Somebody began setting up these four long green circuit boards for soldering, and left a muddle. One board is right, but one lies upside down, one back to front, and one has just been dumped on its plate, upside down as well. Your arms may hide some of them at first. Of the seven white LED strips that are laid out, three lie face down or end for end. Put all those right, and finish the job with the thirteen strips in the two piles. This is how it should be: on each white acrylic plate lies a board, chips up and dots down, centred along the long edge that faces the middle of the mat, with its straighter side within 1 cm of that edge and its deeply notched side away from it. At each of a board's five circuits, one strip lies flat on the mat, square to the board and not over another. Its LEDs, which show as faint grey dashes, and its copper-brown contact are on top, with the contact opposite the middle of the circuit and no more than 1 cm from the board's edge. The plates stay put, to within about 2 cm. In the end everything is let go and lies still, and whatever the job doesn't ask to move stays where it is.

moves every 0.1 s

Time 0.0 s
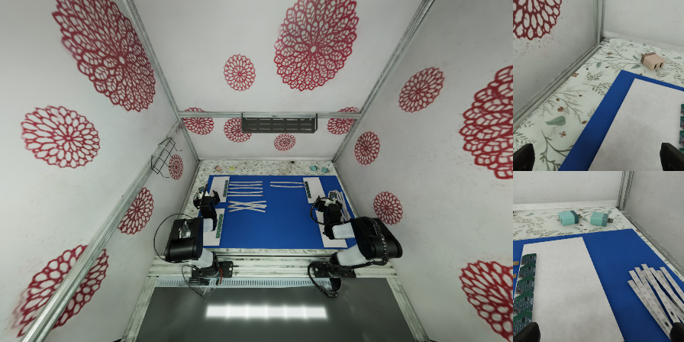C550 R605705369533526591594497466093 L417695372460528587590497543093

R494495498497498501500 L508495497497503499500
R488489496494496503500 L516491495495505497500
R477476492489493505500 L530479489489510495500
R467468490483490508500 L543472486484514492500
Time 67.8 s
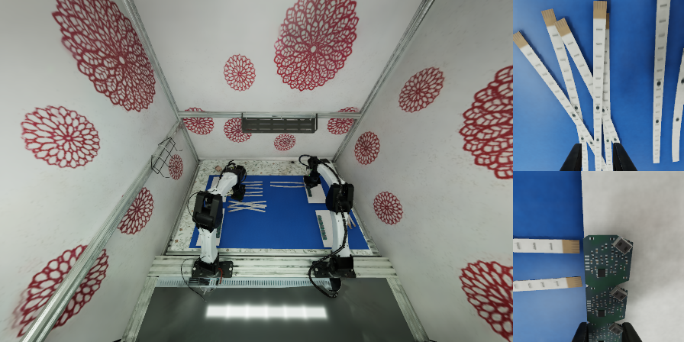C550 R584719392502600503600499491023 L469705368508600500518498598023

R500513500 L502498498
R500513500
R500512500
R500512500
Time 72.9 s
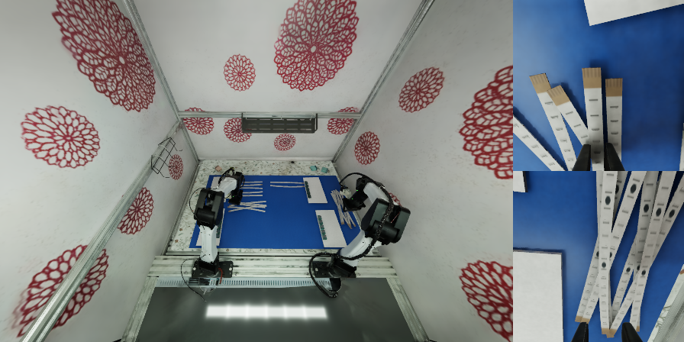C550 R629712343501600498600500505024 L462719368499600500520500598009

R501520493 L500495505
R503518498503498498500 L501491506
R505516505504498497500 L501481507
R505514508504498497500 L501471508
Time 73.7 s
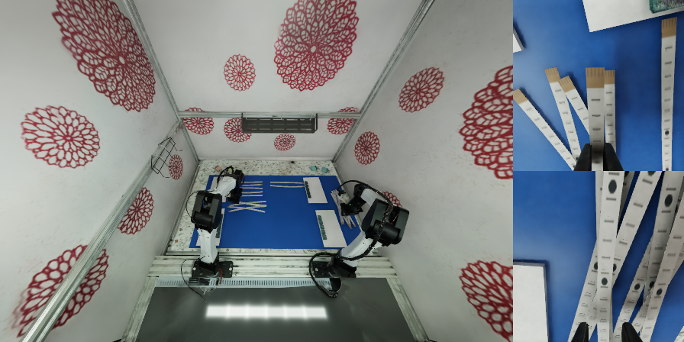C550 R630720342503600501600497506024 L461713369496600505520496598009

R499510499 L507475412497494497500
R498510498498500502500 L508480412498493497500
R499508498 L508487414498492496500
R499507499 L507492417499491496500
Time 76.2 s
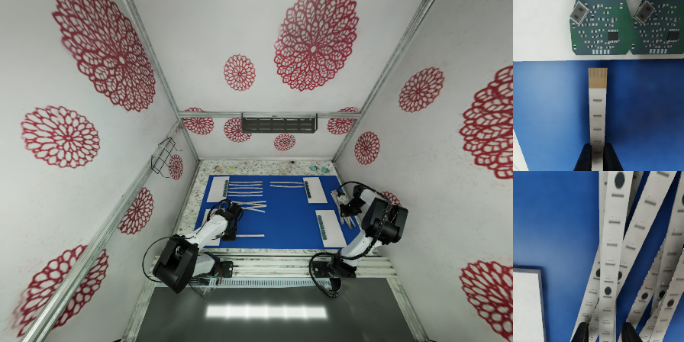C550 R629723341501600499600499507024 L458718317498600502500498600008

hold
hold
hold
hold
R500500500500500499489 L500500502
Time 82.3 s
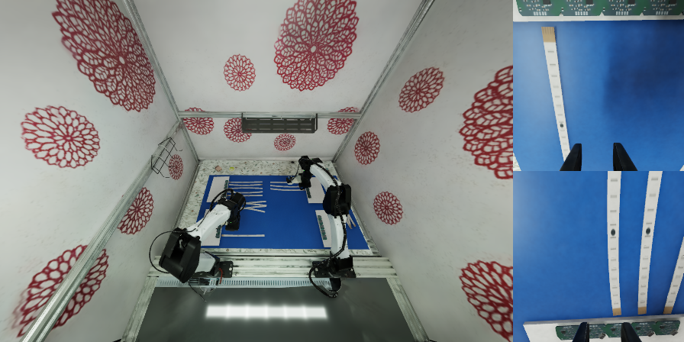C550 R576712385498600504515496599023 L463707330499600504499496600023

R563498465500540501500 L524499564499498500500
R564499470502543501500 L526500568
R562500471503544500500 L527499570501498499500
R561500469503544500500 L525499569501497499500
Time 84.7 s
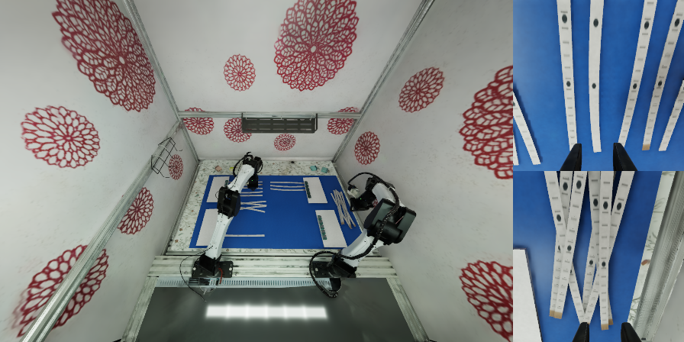C550 R638709344501600501600499501023 L487707391500600507494493600023

R502500501
hold
hold
hold
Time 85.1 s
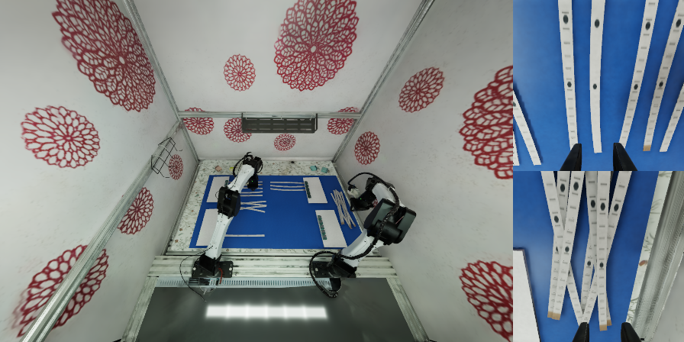C550 R639709344502600502600498501023 L487707391500600507494493600023

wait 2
R498506501 L497500500
R497511502500498500500 L494502500
R498522503 L488504502500502500500
R499529506 L484500506502503499500
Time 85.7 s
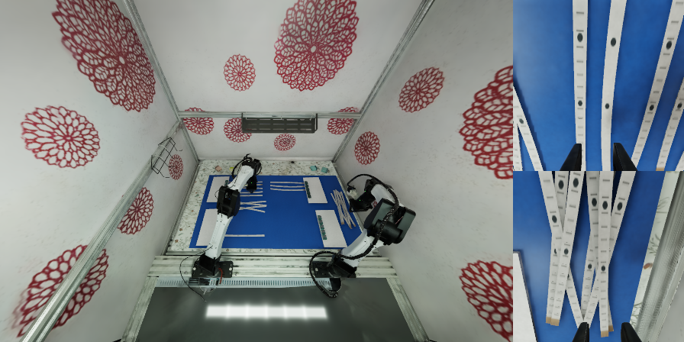C550 R638711344502600502600498501023 L485711389498600502493498600023

R500531508502498499500 L481497509503504498500
R502532509 L480496509503504498500
R501528506 L482492510504505498500
R500524504499499501500 L484491510505505498500
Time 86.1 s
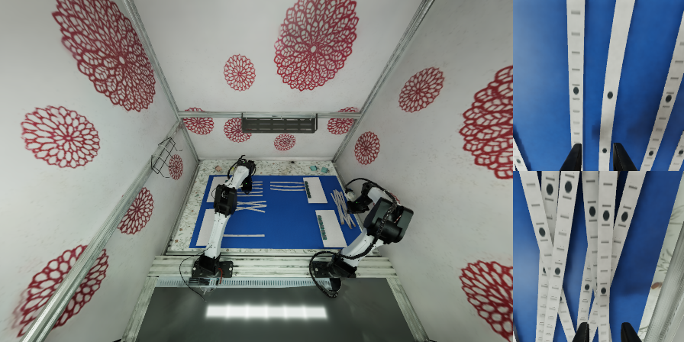C550 R638719345503600504600497501023 L476717389496600497493503600023

R499519502 L490492510506505497500
R498516501497499502500 L495493511507505497500
R497514500497499502500 L501494513508504497500
R497513500497499502500 L505494514509504497500
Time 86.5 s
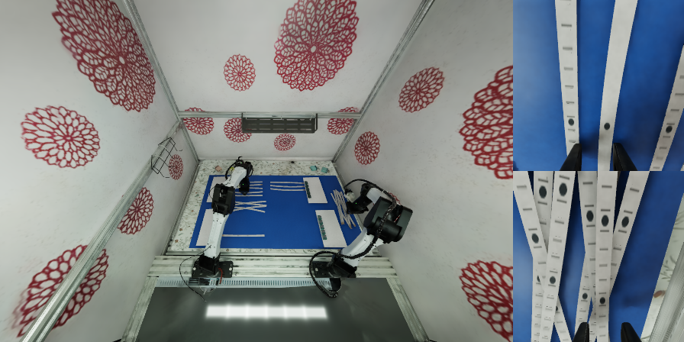C550 R639721345503600504600497501023 L472720389496600497495503600023

R497511500497499502500 L506494513508503497500
R497511499497499502500 L506495512508503497500
R497511499497499502500 L506496511507503498500
R497509499498499502500 L505497510506502498500
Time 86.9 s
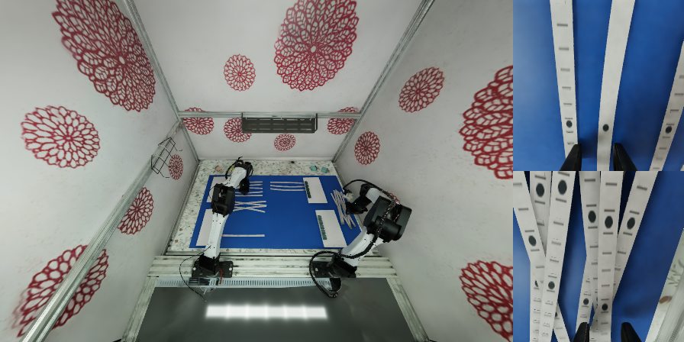C550 R638722345502600502600498501023 L472720389497600498496502600023

R498505500 L505499509505502498500
L505501508505502498500
L504501508505502498500
L504502508504502498500
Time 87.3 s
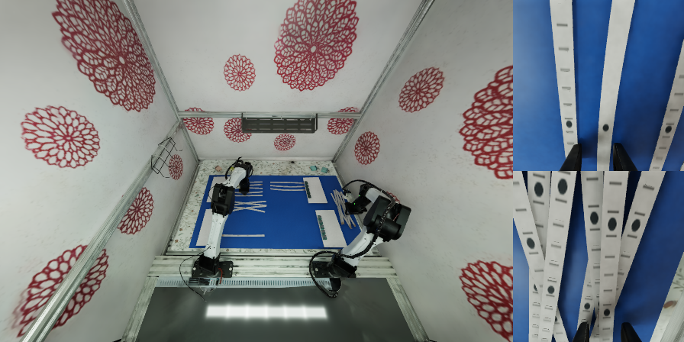C550 R638723345502600502600498502023 L472720389497600499496501600023

L504502507504502499500
L504501508504502499500
L505502508504502499500
L504502508504502499500
L504501508504502499500
L504502507503502499500
L504501506503502499500
L503501505503501499500
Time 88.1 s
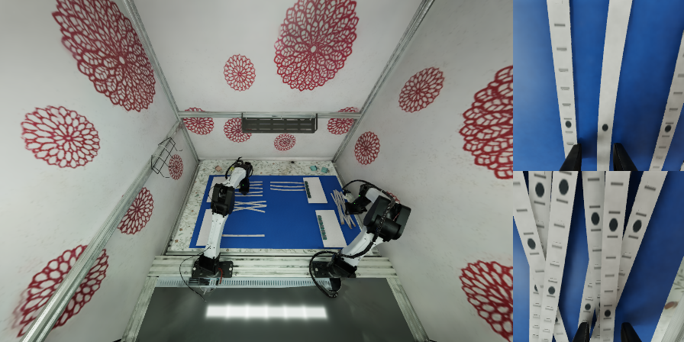C550 R638723345501600502600498502023 L472720389497600499497501600023

L503501505
L502501506
L502501506
L502501505
L502501505
L502501505
L502501506
L502501505
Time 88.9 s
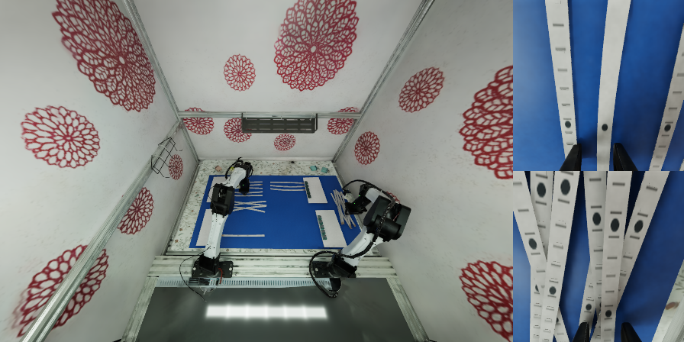C550 R638723345501600502600499502023 L472720389498600500498500600024

R500500500500500500490 L502500505
R500500500500500500490 L502498505
R500500500500500500488 L501495505
R500500500500500500494 L501492505
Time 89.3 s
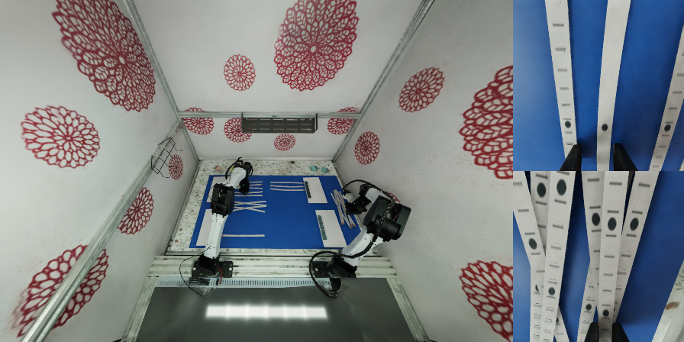C550 R638723345501600502600499502009 L472720389498600500498500600024

R501495500 L500491505
R501491501 L500490505
R501480501 L500490505
R501470503 L501490504
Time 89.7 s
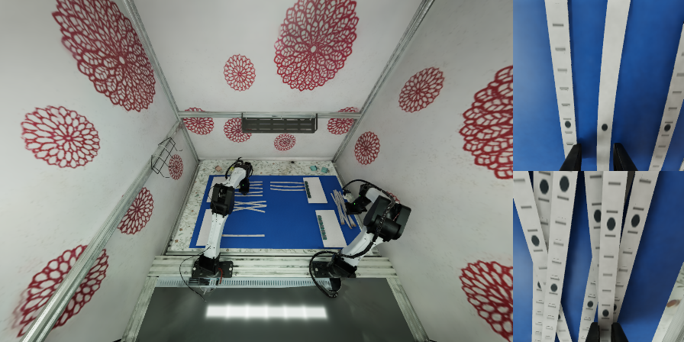C550 R638722345501600501600499502008 L472720389498600500498500600024

R490465510500493499500 L501490504
R477464515501487499500 L501490504
R452470521501475499500 L501490504
R436473526501467499500 L499492497
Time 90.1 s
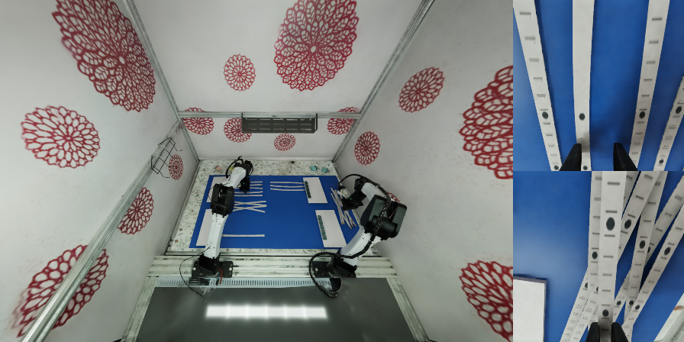C550 R629717350500600500598500519008 L474718393499600506498494600024

R427476532502462499500 L498496492496500501500
R426479534503460499500 L497498490495500501500
R428482535503460499500 L497498491496500501500
R429487534502460500500 L498501492497500501500
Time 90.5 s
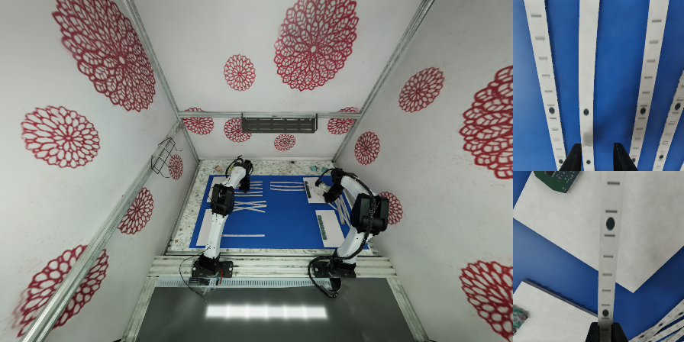C550 R604712361501600503580498560008 L473717392499600504498496600024

R428492534500460500500 L499501495
R427495532499460500500 L499501496
R427495531499459500500 L499501497
R427495531499459500500
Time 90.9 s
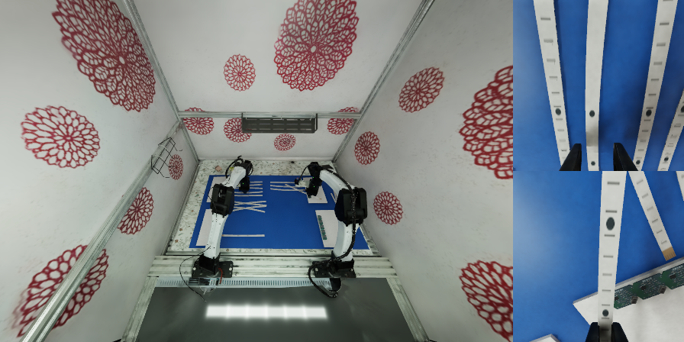C550 R580712374499600504547497588008 L473717391498600503498497600024

R433497528499461499500
R438500524498463499500
R462507513497473499500
R483512505497482499500 L500498501
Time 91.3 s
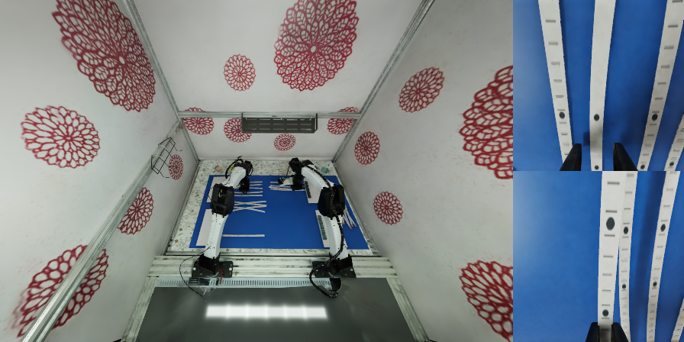C550 R561714385498600506514495599008 L473718391498600502498498600024

R502514496496491499500 L501498502
R514514499498497499500 L501498502
R515515500 L501498502
R514514502 L500498502
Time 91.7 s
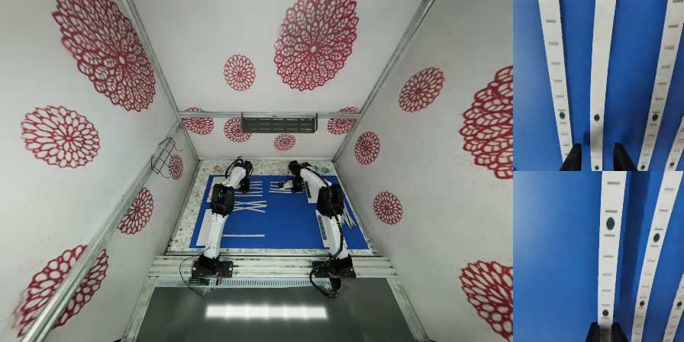C550 R562720383499600501507500600008 L473718391498600502498498600024

R510508504 L500498502
R507504505 L500498502
R505499505 L501498502
R505497504 L500498502
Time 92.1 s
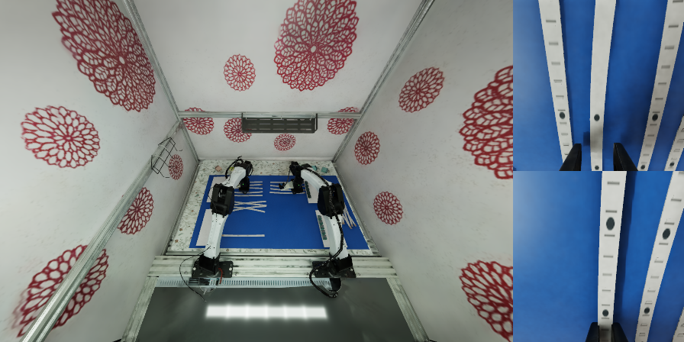C550 R563723383499600501506499600008 L473718391498600502498498600024

R505496503 L501498502
R505496502 L500498502
R505495502 L501498502
R505495502 L500498502
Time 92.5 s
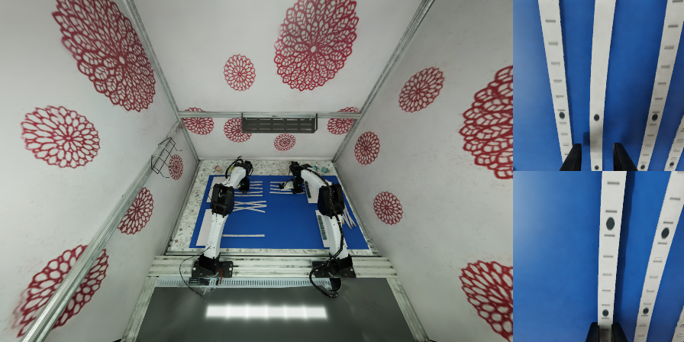C550 R563723383499600501506499600008 L473718391498600502498498600024

R504495502 L501498501
R502495502 L501498501
R500496501 L500498501
R500496501
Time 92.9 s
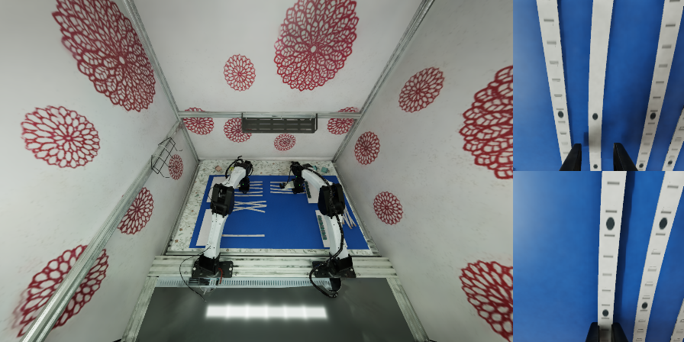C550 R564723384499600501507499600008 L473718391498600502498498600024

R500496501
R500496501
R499496501
R500496501
R500496501
R500496501
R500496501
R500496501
R500496500501500500515 L500501500
R499497500500500500515 L500502500
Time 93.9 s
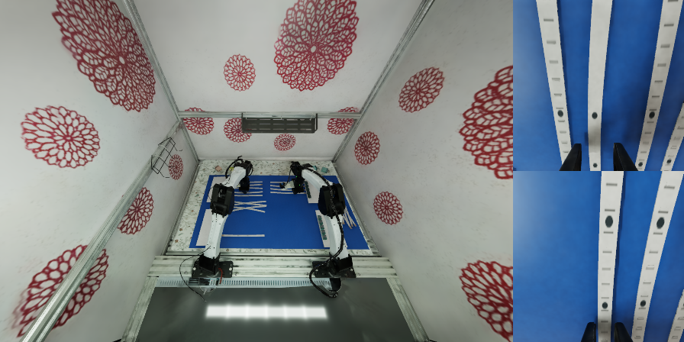C550 R564722384498600502507498600018 L473717391498600503498497600024

R499498500500500500510 L500504500
L500506500
R500498499 L500508499
R500494499 L500510498
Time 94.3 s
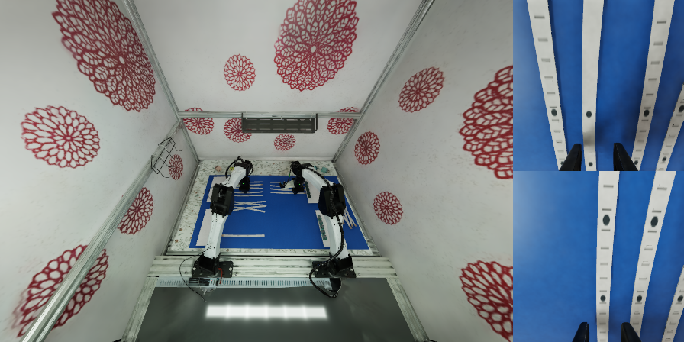C550 R564721384498600502507498600023 L473717392499600504498496600024

R500484501 L499511496
R500476501 L499512495
R500478500 L499510495
R501485497 L499508496
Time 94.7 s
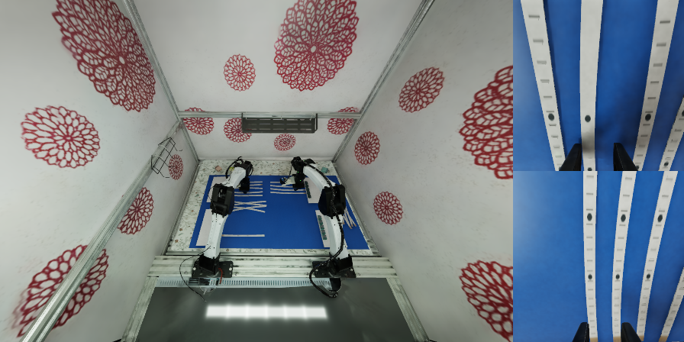C550 R563713386497600506507495600023 L473719392499600504498496600024

R502497493496500499500 L499507496
R502504493496500499500 L499507495
R502508495496500499500 L498507495
R501508496497500499500 L499507495
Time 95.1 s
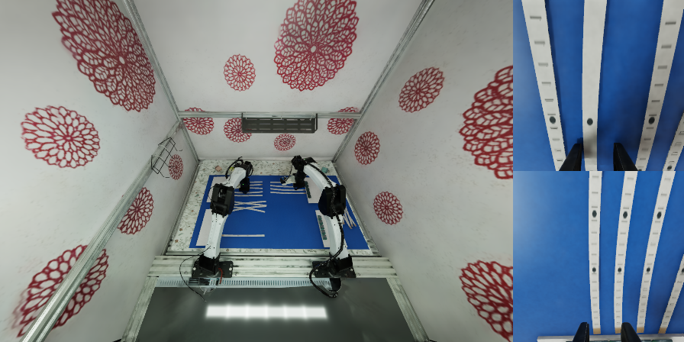C550 R564710385498600504507496600023 L473719392499600503498496600024

R501508497497500499500 L499504497
R501508498 L500503499
R501508498 L500502500
R501508499
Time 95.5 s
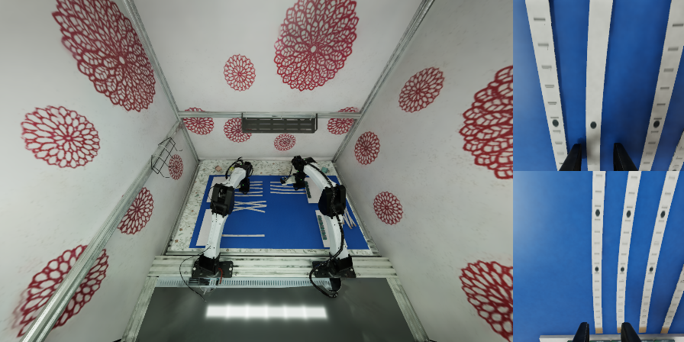C550 R564710385498600504507497600023 L473720391499600503498497600024

R500507499 L500502499
R500507499
R500507500
R500505500
hold
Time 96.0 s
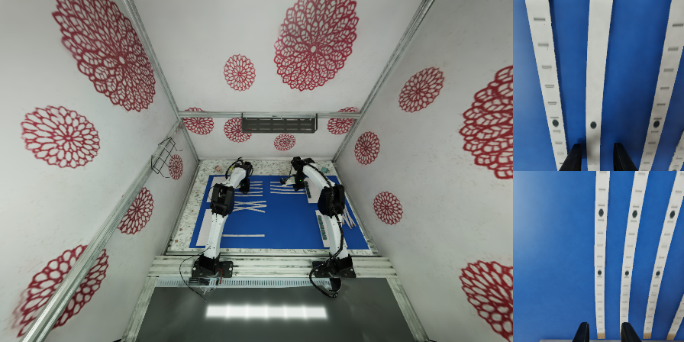C550 R564713384499600501507499600023 L473720391499600503498497600024

hold
R500498501
R500498501
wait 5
R497496499503507505514 L499501500499500500489
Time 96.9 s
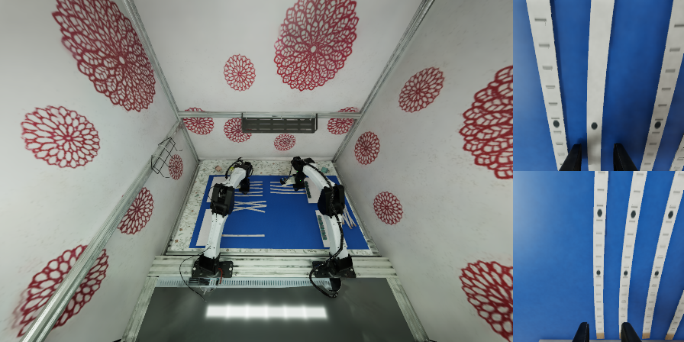C550 R564713385499600502507498600026 L473720391498600503498497600021

R493492499506515509514 L499502500499500500489
R486484497511531521508 L500502500499500500488
R478470502518544531500 L500502500499500500494
R471459508520553540500 L503497500
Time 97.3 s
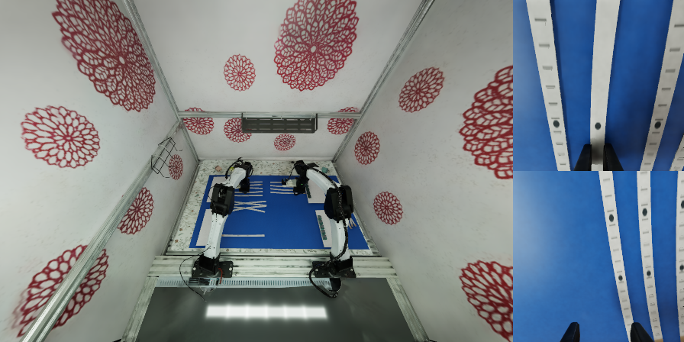C550 R561713378487599507534498594036 L473720391498600503498497600009

R465454516521556546500 L505493500499501500500
R461456519516553551500 L508482501
R461459518511550555500 L508474501
R462457519505544558500 L513465496504503492500
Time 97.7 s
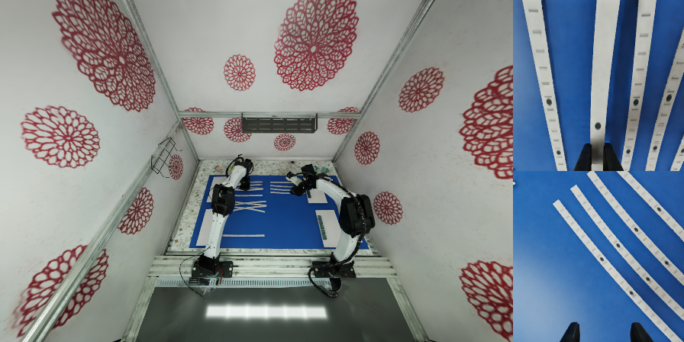C550 R550706377459586531575512565036 L475714394499600505498495600009

R463453518503539561500 L516459489508505485500
R463448517499531562500 L526449481518511471500
R463445513497525562500 L539429488532516458500
R462441511493517561500 L549421496544522449500
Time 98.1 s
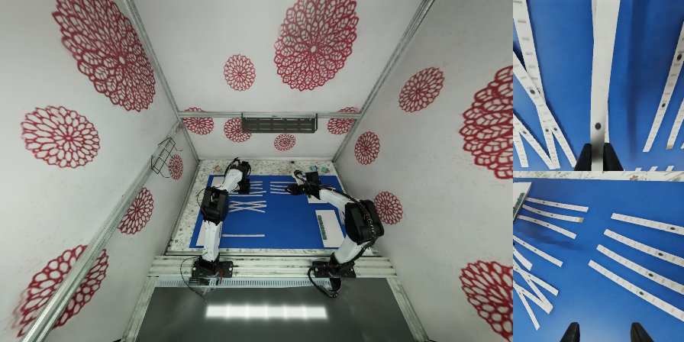C550 R539699379435561545576556533036 L479705381522597512505487599009

R462440507491510560500 L555422506551526445500
R463438504489503557500 L558432508555533447500
R465441500486498554500 L560435506557537449500
R467449497482491548500 L561433501560542453500
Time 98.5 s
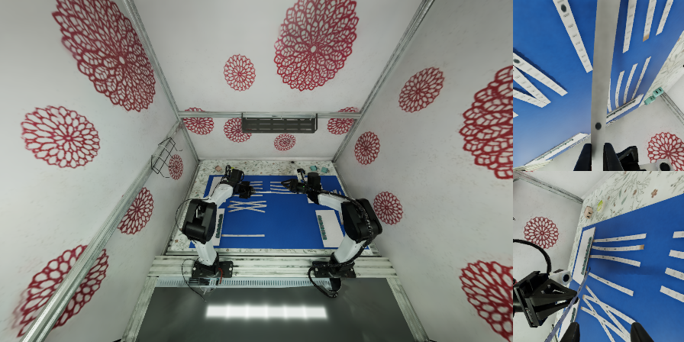C550 R530686381418533546544588517036 L491696377563571532511452587009

R470454493480487544500 L560425497565545455500
R474458490485486535500 L556423492569546459500
R478459490490486528500 L554431486571547463500
R486461491498490519500 L544449481562542471500
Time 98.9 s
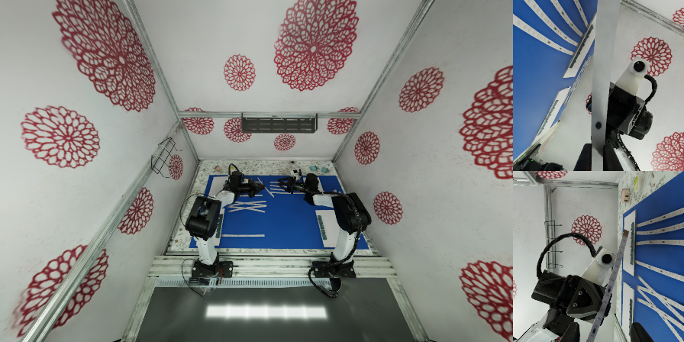C550 R524680381407511535510599495036 L506682378593525527509413549009

R492467494503493512500 L535459476553536477500
R495475494506496507500 L520462480540525484500
R496481495506497505500 L509461487531515489500
R497484496507497504500 L503465492524509492500
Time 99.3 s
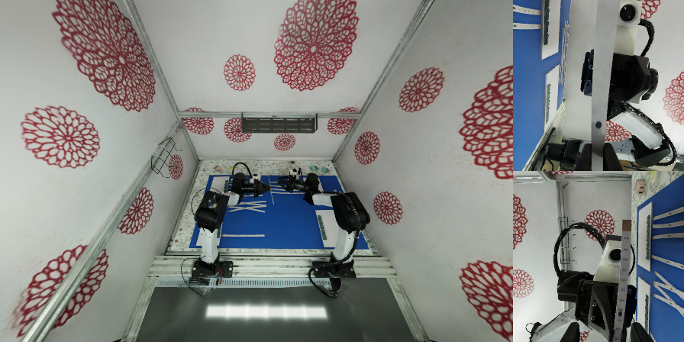C550 R522674380405504531502600492036 L515678373600504507502402518009

R497486496507498503500 L502473494518506494500
R497488497506498502500 L502478495514505495500
R498491498505499501500 L501480496512504496500
R499494499504499501500 L501483497510503497500
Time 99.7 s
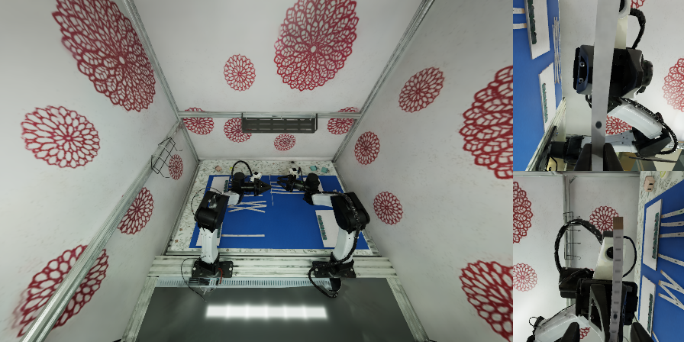C550 R522671379404501529500600496036 L515674372600500503499400509009

R500496500 L501488498508502498500
R500498500 L500492498505501499500
L500494499
L500496499
